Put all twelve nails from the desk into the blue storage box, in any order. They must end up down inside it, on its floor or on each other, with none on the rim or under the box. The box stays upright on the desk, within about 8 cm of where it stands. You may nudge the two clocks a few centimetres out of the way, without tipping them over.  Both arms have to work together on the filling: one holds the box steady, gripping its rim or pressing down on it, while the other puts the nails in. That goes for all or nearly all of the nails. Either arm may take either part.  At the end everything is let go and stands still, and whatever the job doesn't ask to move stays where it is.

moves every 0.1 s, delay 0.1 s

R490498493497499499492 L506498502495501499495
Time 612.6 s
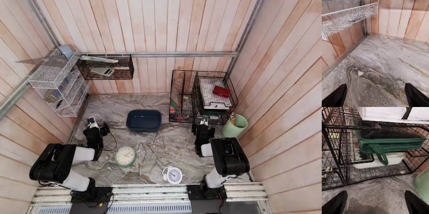C551 R573701375538535586592485465088 L395696372463527589592500538088

R481497486494498497492 L513495505489502498495
R475495482487496495489 L519490508485503497493
R478496479482496493493 L521488508484503496495
R482501478477496491489 L519498503479503496493
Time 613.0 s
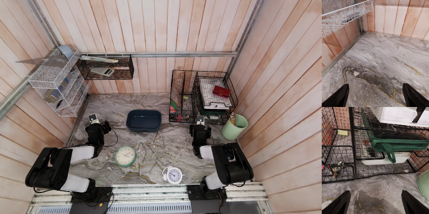C551 R566699372534539586594481471077 L399692375466534588594501535080

R482503478474495490492 L518507499476503496495
R482506476472493489489 L519507497475504496493
R482506474472492489493 L521503497477504496495
R483506472472491489489 L521502497477505495493
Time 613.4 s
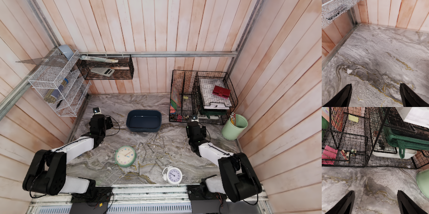C551 R558697368530553579594470484063 L405690378471551581595503531071

R483505472473490489493 L521503497477505495495
R483503472474489490489 L521507497476505495493
R482502472474488491493 L522508496476506495495
R480502472474486492489 L523507495477506495493
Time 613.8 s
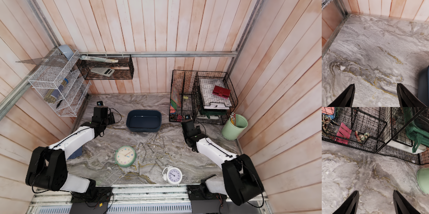C551 R551697362527568568592460503050 L411687381478566572597504526062

R479503472474485493493 L523505495477507495495
R479506471474484493489 L523504495478507495493
R479507470474483494492 L523504495478507494495
R478506471474482495489 L524505494478507494493
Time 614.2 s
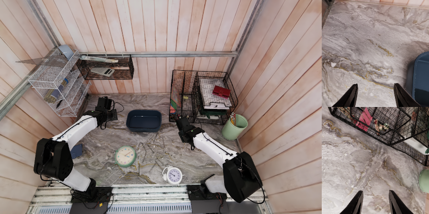C551 R544696357522580556588458525037 L418686383486579560598503519053

R478505471474482496493 L524506494478507494495
R477505472475481497493 L525506493478508494495
R477505471476481498500 L524506493478508493500
R478505470476480499500 L524506492478508493500
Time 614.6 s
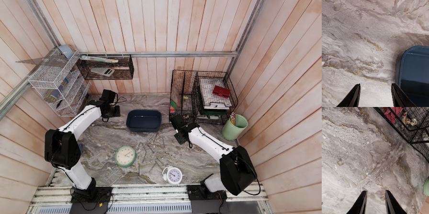C551 R536697352516590541580464548027 L425686386496588546599499512046

R477505470476480500500 L524507492479508493500
R477505470477479501500 L525509491478509493500
R476505470477479501500 L525509490478510493500
R477506470477478502500 L524510490479510493500
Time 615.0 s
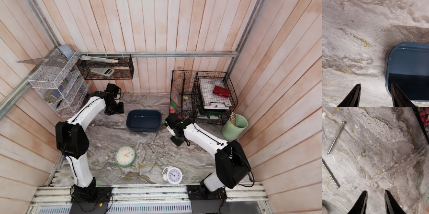C551 R529699346509596525570476567026 L432686389505595532600493506045

R477506470478478503500 L524511488479510492500
R476508470481481504500 L524514487481509494500
R477509470484484503500 L523515488484507495500
R480507474487488502500 L519514487488506497500
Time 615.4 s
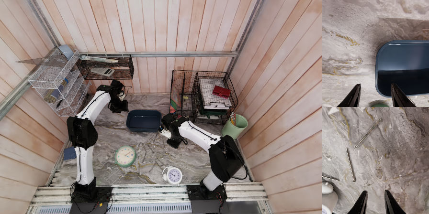C551 R521702340503599510556490582026 L438689392514597518599486500045

R486509480490493501500 L513513487491504498500
R492510485493496501500 L508511489494503499500
R494510488495498500500 L505510491495502500500
R496511489496498500500 L504512492495502500500
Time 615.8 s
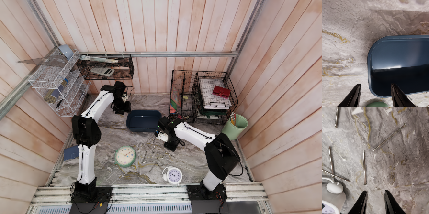C551 R517705337500600504550496586026 L442692391517598512599484499045

R497512488495499499500 L505513493496502500500
R498513488495499499500 L505514493496502500500
R498512488496500499500 L505514493496502500500
R498512488496500499500 L505512494497502500500
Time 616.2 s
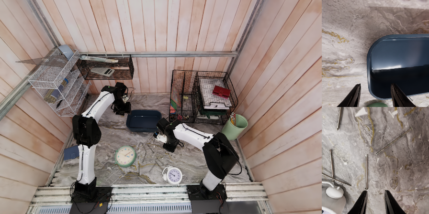C551 R515707336500600504549497587026 L442694390517598511599483498045

R499509489496500499500 L504510495497501500500
R500506491496500499500 L503508494497501500500
R501505491495500498500 L503506494497501500500
R502504490495500498500 L503506494496501501500
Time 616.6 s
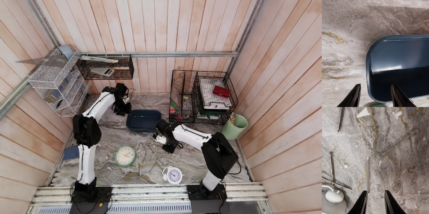C551 R514709336499600505549496587026 L443696391517598511599483498045

R502504490495500498500 L503505493496501501500
R502503490496500498500 L503505493496501500500
R502502491496500498500 L502504494497501500500
R503502492496500498500 L501502496
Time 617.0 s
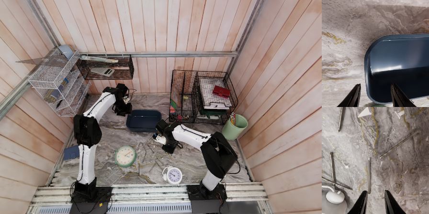C551 R514709335499600503549497587026 L443696390517598510599483498045

R504501494497500499500 L500502496
R503501497 L500502497
R501500499
hold
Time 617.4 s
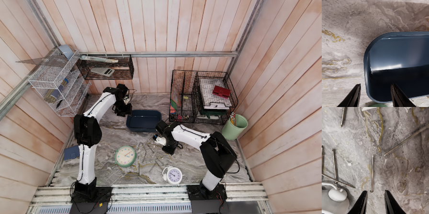C551 R514710333500600500549499587026 L443697389517598509599483498045

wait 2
R499500498500502500500
R497500496500504500500
R497500495500505500500
R497502496501503500500
R498505497
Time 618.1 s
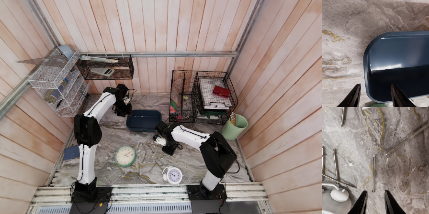C551 R514710332501600500551500586026 L443697389517598509599483498045

R498506499
R497506502
R495507504
R495507504
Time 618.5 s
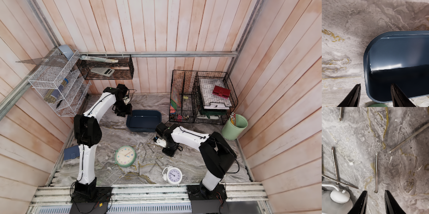C551 R515712331502600499552500585026 L443697389517598508599483497045

R495509504
R496510504
R496510504
R496509504
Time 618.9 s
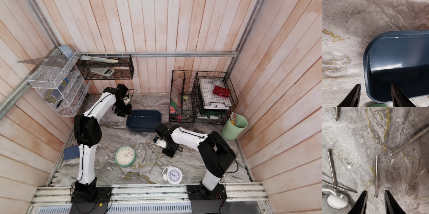C551 R515715331502600499552500585026 L443697389517598508599483497045

R495509505
R495509504
R496510504
R496510504
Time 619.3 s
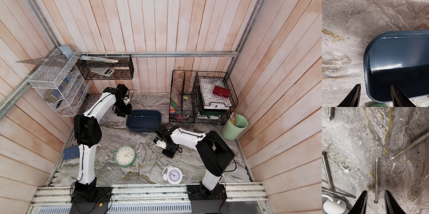C551 R515717331502600499552500585026 L443697389517598508599483497045

R496509504
R495509504
R496510504
R496510504
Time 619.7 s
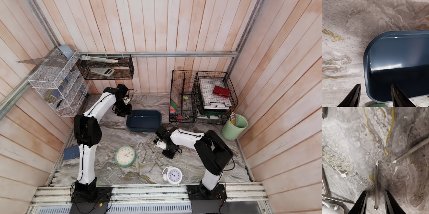C551 R515719331502600499552500585026 L443697389517598508599483497045

R500500500500500500500
hold
R499499501
hold
R499504501
R499507501
R499507501500500500475
R499507501501500500475
R499507500500500500492
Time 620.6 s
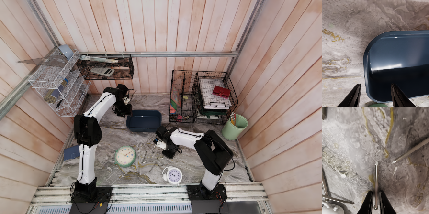C551 R515719331502600499552500585006 L443697389517598508599483497045

R499507500
R499507500
R499507500
R499496500
R499485500
R497471502
R494457507
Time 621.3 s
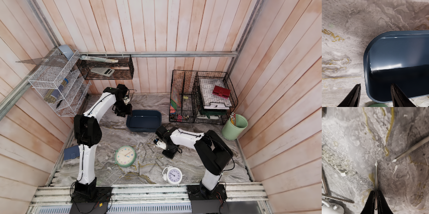C551 R515719330503600498552500585003 L443697389517598508599483497045

R487450515502500502498
R485450518502500502498
R491466511
R498482503
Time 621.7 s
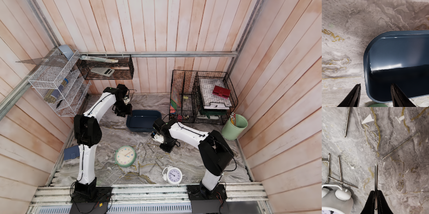C551 R511705336500600501552499585003 L443697389517598508599483497045

R503496497
R502498498
R500498500
R499498502
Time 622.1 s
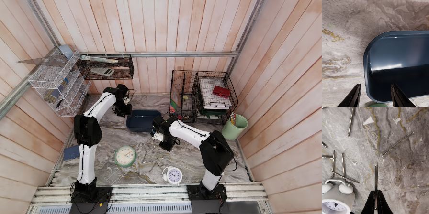C551 R511703335502600499552500585003 L443697389517598508599483497045

R498498503
R498498503
R498498503
R499499502
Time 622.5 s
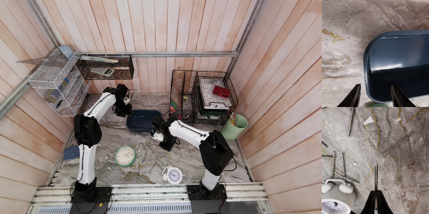C551 R511703335502600499552500585003 L443697389517598508599483497045

hold
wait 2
R493493512502502502498 L496507505501500500500
R487485524504503503498 L492514510502500500500
R486485525504503503498 L492515511
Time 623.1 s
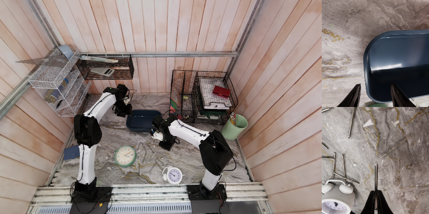C551 R510702337501600500552500585003 L443698389517598508599483497045

R487486527504504503498 L494521511503499500500
R489488527503505502498 L493528510503499500500
R486486532503506502498 L493535508
R483487536504507503498 L494524510503499500500
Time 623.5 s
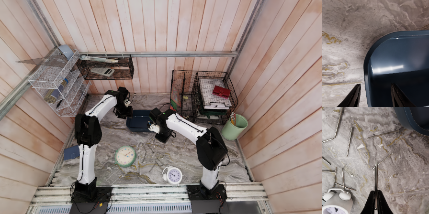C551 R504696347496600505555498583003 L443705389517598507599484496045

R483489536504507503498 L495514514505499500500
R484492535504507503498 L495510513504499500500
R484496536504507503498 L494510509503499500475
R483499538504507504498 L494509507502498501475
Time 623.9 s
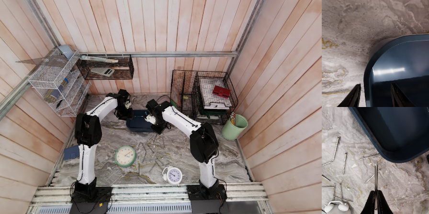C551 R497692360492599511560496580003 L443708390517598510598483496039

R483500539504507504498 L493508506501498501487
R482508538504507504498 L494505506501498500479
R482515536504507505498 L494504506501498500480
R482521534504507505498 L495505506501499500495
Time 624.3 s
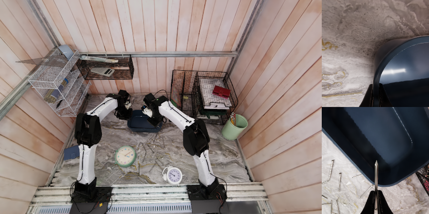C551 R491693372489598516565495576003 L443710390517598510599483496005

R484529530505506505498 L495504506
R485532528506505505498 L496505505
R487532523506505505498 L497505504
R490529518504504504498 L498504504
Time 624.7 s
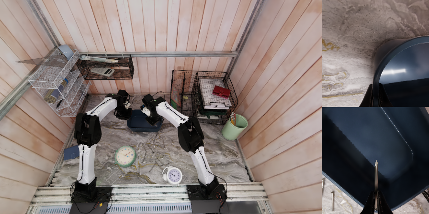C551 R487701379487597519568495573003 L442710391518598510598483497005

R493528514503503503498 L499504503
R495525511503502503498 L499504503
R496523508502502502498 L499504503
R497521507502502502498 L499504503
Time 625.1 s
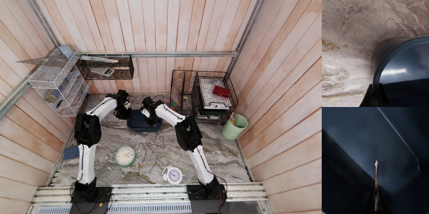C551 R485708382486597521570495571003 L442710391518598510598482497005

R497519507 L499504503
R498518505 L499504503
R498517505 L499504503
R498517505 L499504503
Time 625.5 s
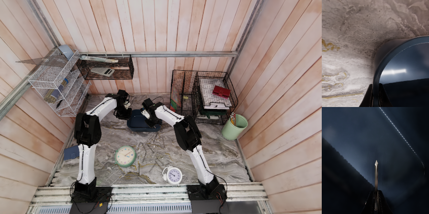C551 R485712383485596522570495571003 L442710391518598510598482497005

R499517504 L499504503
R499515503 L499504503
R500512502 L499504503
R500510502 L499504503
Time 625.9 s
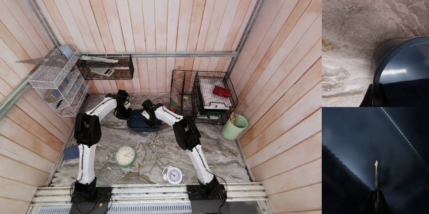C551 R484714383485596522570495571003 L442710391518598510598482497006

R500509502 L499504503
R501509501 L499504503
R501509501 L499504503
R501508501 L499504503
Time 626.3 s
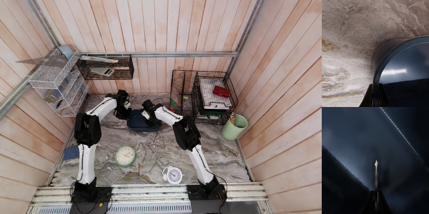C551 R484715384484596523570495571003 L442710391518598510598482497006

R500505501 L499504503
R500505501 L499504503
R501505500 L499504503
R501505500 L499504502
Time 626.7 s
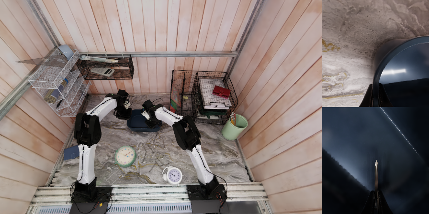C551 R484716384484596523571495570003 L442710391518598510598482497006

R501504500 L499504502
R501504499 L500504502
R501503499 L500504502
R501503499 L500504502
R501503499 L500504502
R501501499499500499518 L499504502
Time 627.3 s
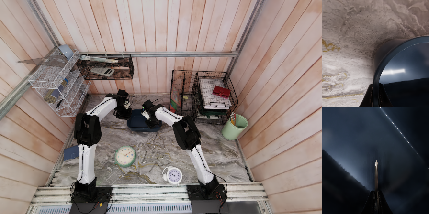C551 R484716384484596523571495570003 L442710391518598510598482497006

R501500499499500499518 L500504502
R503481497499500499514 L500504502
R503458494 L499504502
R505437491499500499500 L499504502
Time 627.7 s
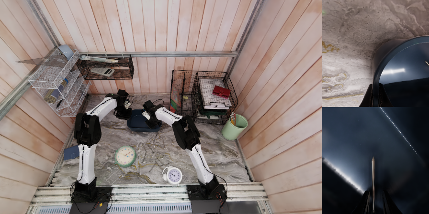C551 R485718385484596522572496570020 L442710391519598510598482495006

R505418489499500499500 L499504502
R504428491 L499504502
R505429477500501500500 L499504502
R508432460498502499500 L499504502
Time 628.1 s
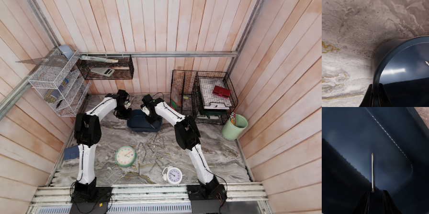C551 R485705384486597520572496569020 L442710391519598510598482495006

R505439465 L499504501
R500446461501501501500 L499504502
R500458458502501501500 L499504501
R501468453501502500500 L499504502
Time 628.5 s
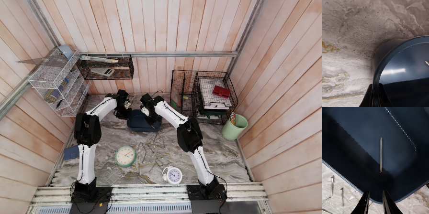C551 R486697374489598514573498568020 L442710391519598510598482495006

R499475453501502500505 L499504502
R496478456503503502505 L499504502
R497481459503503502500 L499504501
R496485462504503503500 L499504502
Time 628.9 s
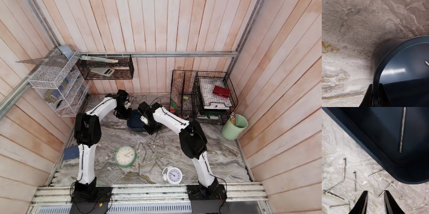C551 R487699358494600508574500567024 L442710391519598510598482495006

R494488466505503503500 L499504501
R494491467505504503500 L499504502
R493498474505503504500 L499504501
R493501483506503505500 L499504502
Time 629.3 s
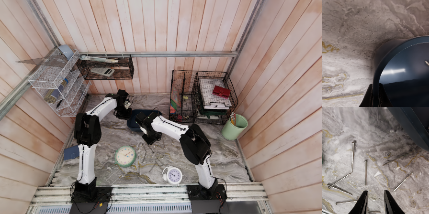C551 R487705344497600505575499566024 L442710391519598510598482495006

R493501490506503505500 L499504501
R491497495507502506500 L499504502
R490487499507501506500 L499504501
R491487502507500506500 L499504501
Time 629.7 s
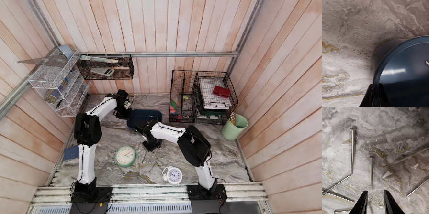C551 R487714339498600504577499564024 L442710391519598510598482495006

R492487504507500505500 L499504501
R494490503506499504500 L499504501
R494489503506499504500 L499504501
R494489503505499504500 L499504501
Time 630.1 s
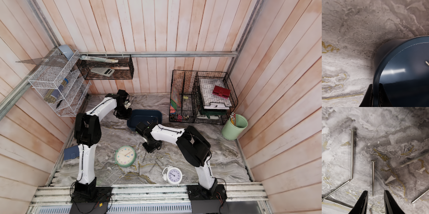C551 R487716339496600505578500563024 L442710391519598510598482495006

R494490502505499503500 L499504501
R495491502505499503500 L499504501
R495493502504499502500 L499504502
R496491501504499502500 L499504501
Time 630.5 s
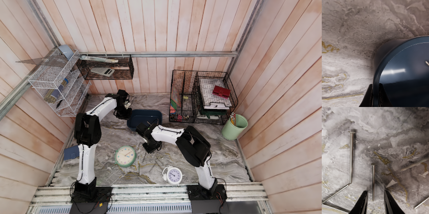C551 R486718339494600506578500563024 L442710391519598510598482495006

R495488502504499502500 L499504501
R496488501504499501500 L499504501
R496487501503498501500 L499504501
R497487500503498501500 L499504501
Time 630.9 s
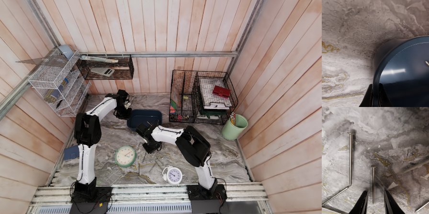C551 R486719339494600507578501563024 L442710391519598510598482495006

R496487500503498501500 L499504501
R497487500503499501500 L499504501
R498488501503499501500 L499504501
R498488502 L499504501
R498489503 L499504501
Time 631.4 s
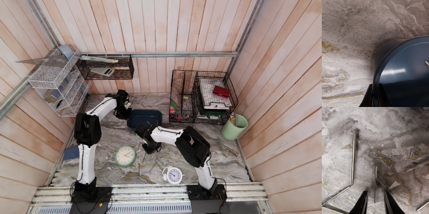C551 R486718339494600508577499564024 L442710391519598510598482495006

R498491502 L499504501
R498494502 L499504501
R498497501 L499504501
L499504501
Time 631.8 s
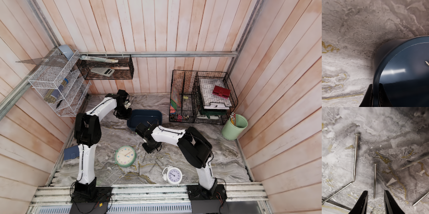C551 R485716339493599510577499563024 L442710391519598510598482495006

L499504501
L499504501
L499504501
R498508500499501500500 L499504501
R496515500499502500500 L499504501
R496520500 L499504501
R497525500 L499504501
R499529499 L499504501
